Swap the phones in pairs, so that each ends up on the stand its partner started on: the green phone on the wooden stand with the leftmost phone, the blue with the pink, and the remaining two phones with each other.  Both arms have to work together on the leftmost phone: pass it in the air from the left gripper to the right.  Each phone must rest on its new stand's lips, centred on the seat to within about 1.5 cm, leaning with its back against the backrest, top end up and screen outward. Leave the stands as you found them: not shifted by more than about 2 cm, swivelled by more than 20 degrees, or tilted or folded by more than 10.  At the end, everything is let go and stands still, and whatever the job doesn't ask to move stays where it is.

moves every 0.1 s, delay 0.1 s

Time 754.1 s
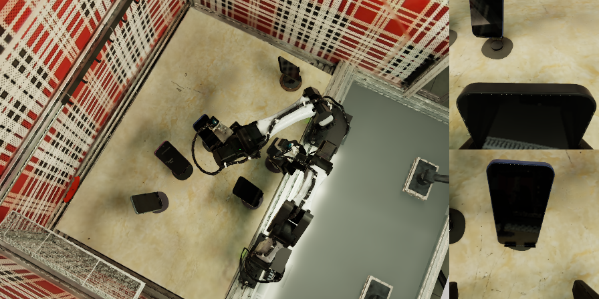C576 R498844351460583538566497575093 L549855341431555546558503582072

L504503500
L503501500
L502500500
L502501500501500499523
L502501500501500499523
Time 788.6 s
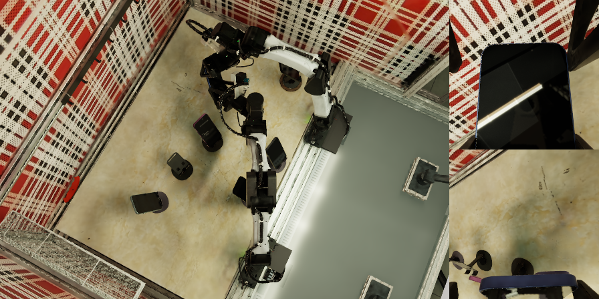C576 R488825409444583494563547562093 L493835399424510564559551563071

R504505502 L500496499
R506500501 L500496499
R511494500 L500496499
R516489498500500498500 L500496499
R519485498 L500496499
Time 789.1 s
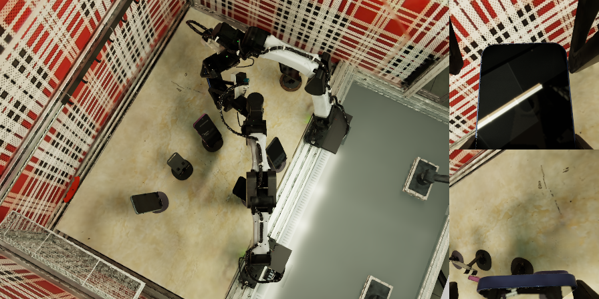C576 R489824409444583494563547562093 L493835399424510564559551563072

R520484499 L500496499
R515487499 L499494491503499497490
R511492498 L499490483505497494490
R507497498 L499488468508495488490
R505498498 L499479458513493483490
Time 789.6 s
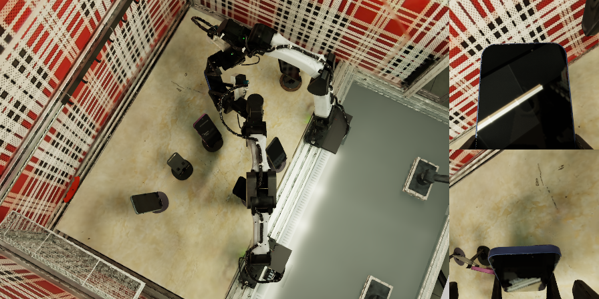C576 R493821409445583494564547561093 L494839396424514563561549562072

R504498499 L497474463514492485490
R504497499 L493477461516491484490
R503498499 L490489459515490483490
R502500499 L491502463510491485490
R501502500 L487504462510490484490
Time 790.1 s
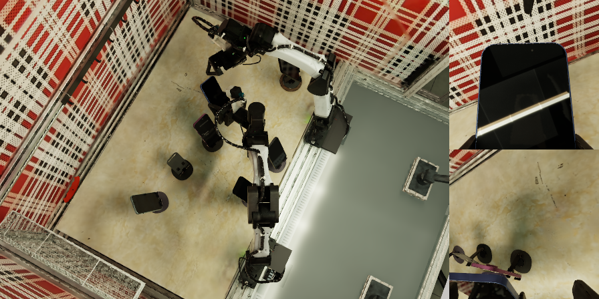C576 R494820408446584494564546561093 L493834382423520560563527572072

L483502459511489482490
L484501462509491484490
L485499461510490484490
L488500463510491485490
L491505466508492487490
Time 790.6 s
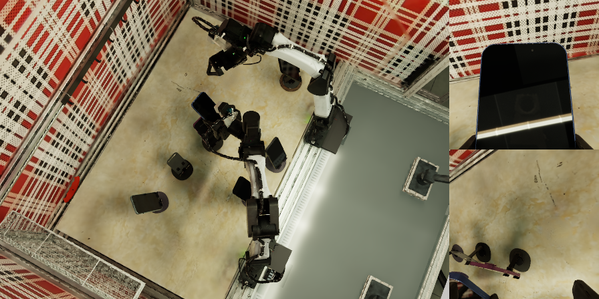C576 R494820408446584493564546561093 L488835369421529555558507581072

L491506469506493488490
L492504473505493490490
L493503475504494492490
L494502477503494493490
L495502481502495495490
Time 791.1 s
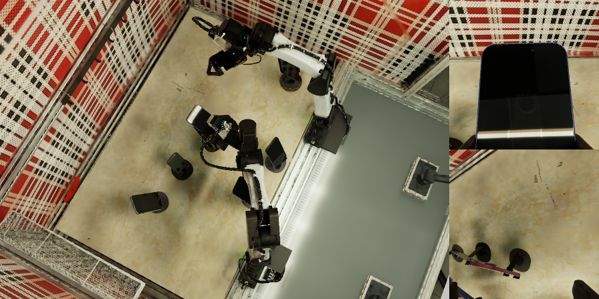C576 R494820408446584493564546561093 L486836360422535551553494585072

L495501483502496496490
L495500484501496497490
L494499484501497497490
L494497484501496498490
L495498484500497498490
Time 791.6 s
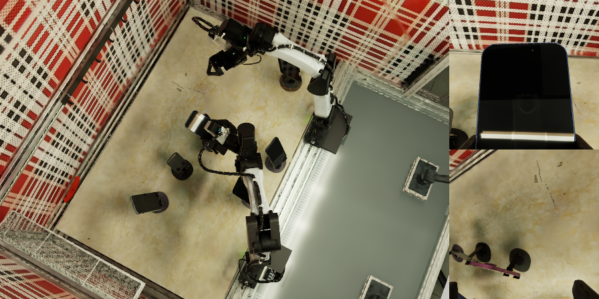C576 R494820408446584493564546561093 L485836357422537550550490586072

L496499488500497499490
L496500490
L496500492
L496500493
L497499493
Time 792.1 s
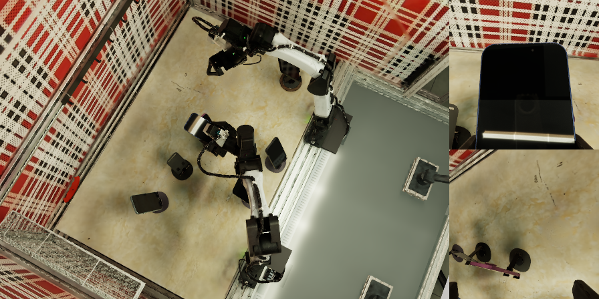C576 R494820408446584493564546561093 L485836355422537550550489586072

L497499493
L497499493
L497499495
L498500497
L499501498
hold
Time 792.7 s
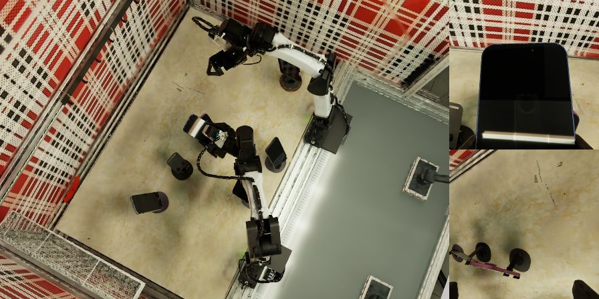C576 R494820408446584493564546561093 L484836354421538549549489587072

hold
hold
hold
hold
hold
hold
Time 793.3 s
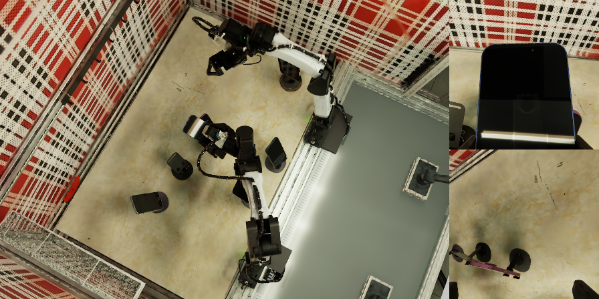C576 R494820408446584493564546561093 L484836353421537548548489587072

hold
L492502498500501502490
L483504495500502504490
L469503492502505508490
L461496495506510511490
L471489502508511510490
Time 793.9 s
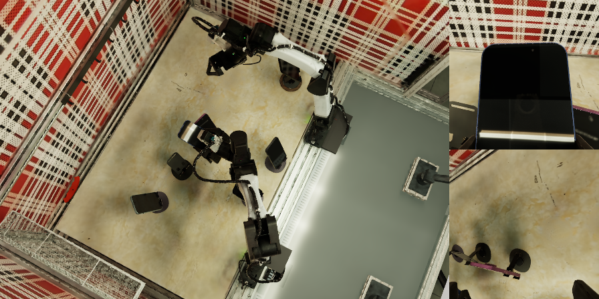C576 R494820408446584493564546561093 L475842347419536546547495588072

L473480507511515513490
L472474510513517517490
L476476510512518517490
L471480504511515518490
L473486503510514518490
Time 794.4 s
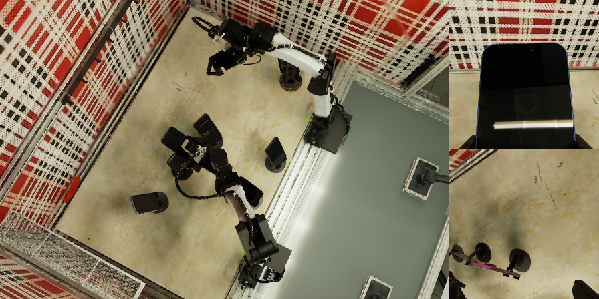C576 R494820408446584493564546561093 L460840343419521555555495583071

L475495502508514517490
L476504498506511516490
L479506496506509517490
L491508500507507515490
L500510502507506514490
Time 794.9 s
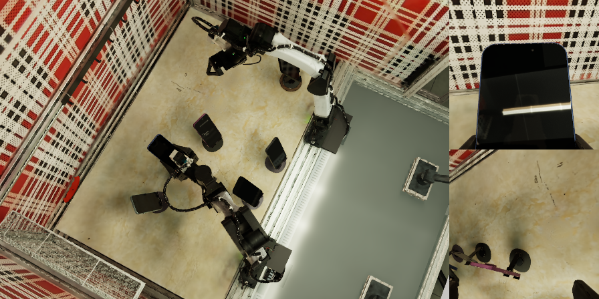C576 R494820408446584493564546561093 L449846337419511557558500582071

L508511506506506510490
L510513507505506508490
L509513508504506506490
L508514507502506504490
L508507508502506504490
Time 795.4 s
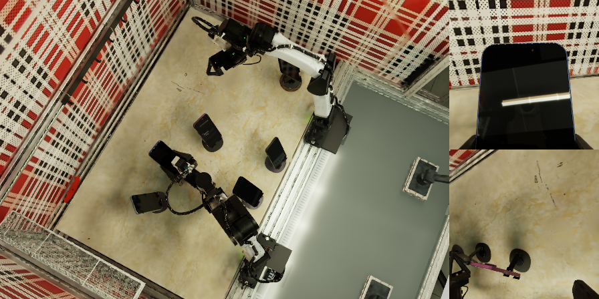C576 R494820408446584493564546561093 L448858335418507557558503582071

L507499509503506504490
L506495510504506504490
L506495510503506504490
L506497510503506503490
L506498510502506503490
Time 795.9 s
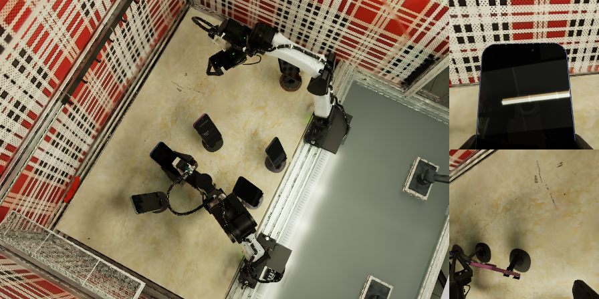C576 R494820408446584493564546561093 L449858334418506558558503582071

L506498509502506503490
L505496507502504502490
L505500503502503502490
L505507500
L505512496
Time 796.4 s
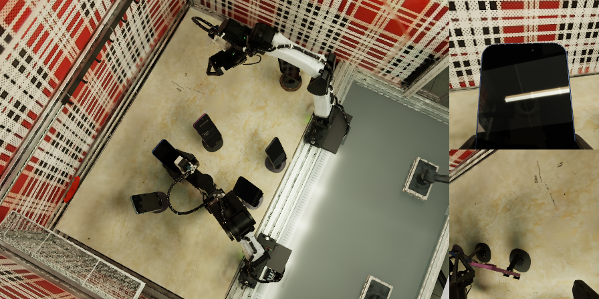C576 R494820408446584493564546561093 L450858337422503562562503578071

L506515493
L505509494
L502502496
L500500498
L500501498
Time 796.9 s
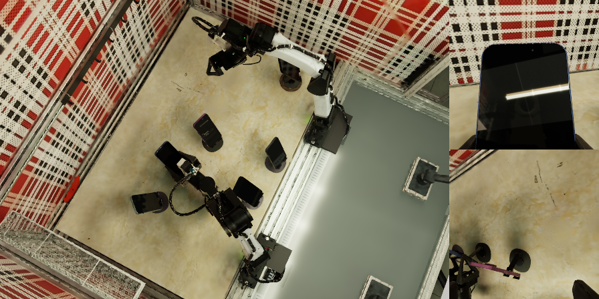C576 R494820408446584493564546561093 L452861336422502563563503578071

L500502498499499499523
L500503498499499499523
L500503498499499499520
L500506497498499498500
L499508498497499498500
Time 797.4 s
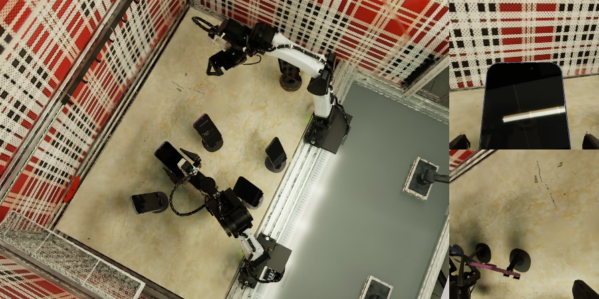C576 R494820408446584493564546561093 L452860336422500563563502578092

L500508498497499498500
L503505495497499498500
L507503493497499498500
L514497488
L519488485
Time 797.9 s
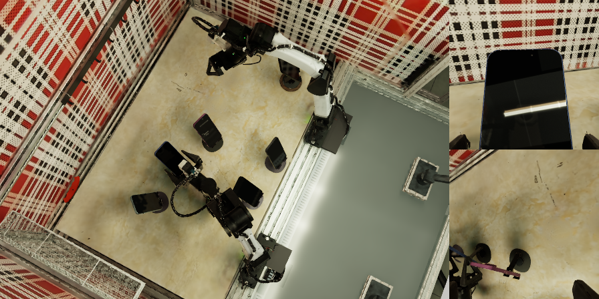C576 R494820408446584493564546561093 L454862334422504563563503578092

L516481481497503501500
L509480480495505501500
L503483483494505501500
L497489488495504501500
L496498492495504500500
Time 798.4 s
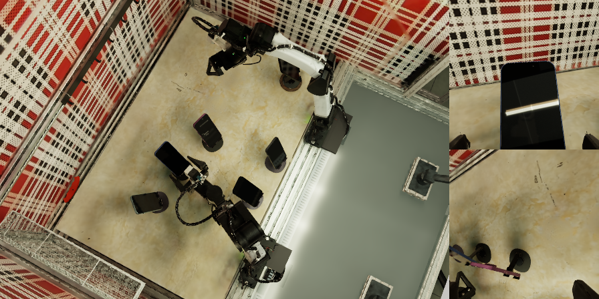C576 R494820408446584493564546561093 L459855327424504565565506576092

L496501494495503500500
L496498494497502500500
L497494494
L496493494499502501500
L495493493
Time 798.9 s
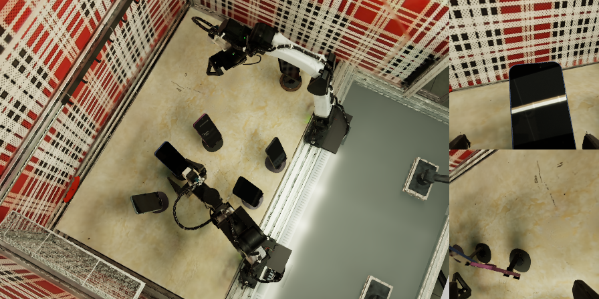C576 R494820408446584493564546561093 L458854325425505566566509575092

L496494495499501501500
L498496497
L499498499
hold
L499499498
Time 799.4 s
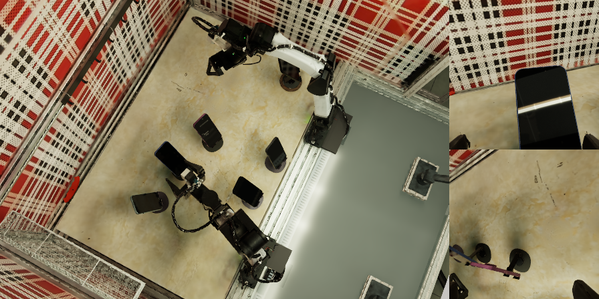C576 R494820408446584493564546561093 L457852323425505566566510574092

L499498498
L499498498
L500498499
hold
hold
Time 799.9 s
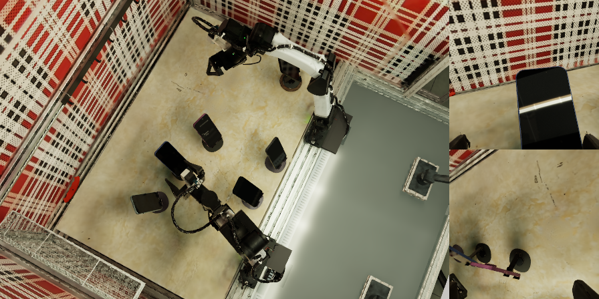C576 R494820408446584493564546561093 L457852323425505566567510574092

hold
hold
hold
hold
hold
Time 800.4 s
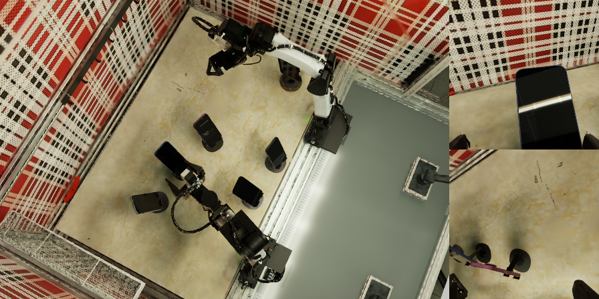C576 R494820408446584493564546561093 L457852323426505567567510574092

hold
hold
hold
hold
hold
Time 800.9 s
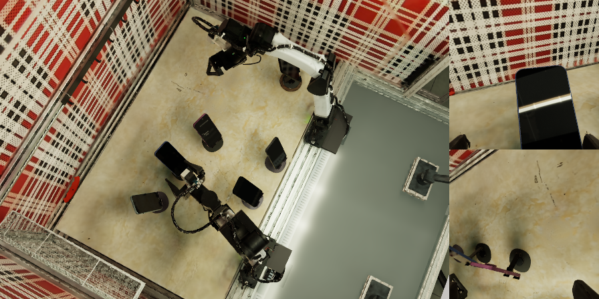C576 R494820408446584493564546561093 L457852323426505567567510574092

hold
hold
hold
hold
hold
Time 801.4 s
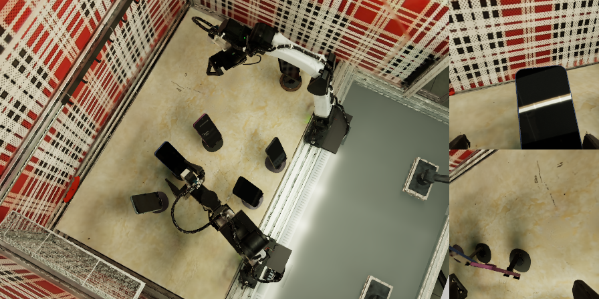C576 R494820408446584493564546561093 L457852323426505567567510574092

done
